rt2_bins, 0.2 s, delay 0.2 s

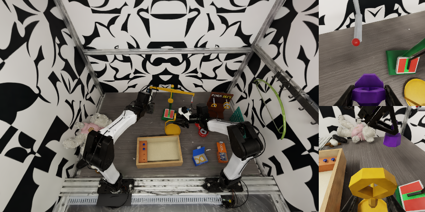R 356 -45 157, 14 96 -26, 99 -14 0, 37. L 442 122 201, 71 -21 -67, -29 -96 0, 40. Camera -123 63 903, 62 -1 -78, -1 -100 0

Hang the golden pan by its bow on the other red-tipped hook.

0 128 128 128 128 128 128 152 129 128 128 129 128 129 170
